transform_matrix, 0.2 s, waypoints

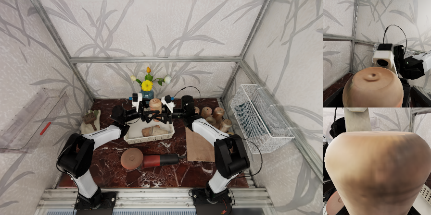R 370 -26 281, 14 98 -11, 97 -15 -20, 59. L 376 -22 335, 20 -95 23, -97 -16 17, 94. Camera -91 -45 878, 64 -1 -76, -4 -100 -1
right matrix: 0.209 0.968 0.136 0.370 0.078 -0.155 0.985 -0.026 0.975 -0.195 -0.108 0.281; gripper: 0.059
left matrix: 0.129 -0.971 0.199 0.376 0.256 -0.161 -0.953 -0.022 0.958 0.174 0.228 0.335; gripper: 0.094

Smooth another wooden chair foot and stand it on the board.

right matrix: 0.179 0.975 0.130 0.370 0.064 -0.143 0.988 -0.026 0.982 -0.169 -0.088 0.287; gripper: 0.019
left matrix: 0.132 -0.955 0.267 0.366 0.239 -0.230 -0.943 0.016 0.962 0.189 0.198 0.322
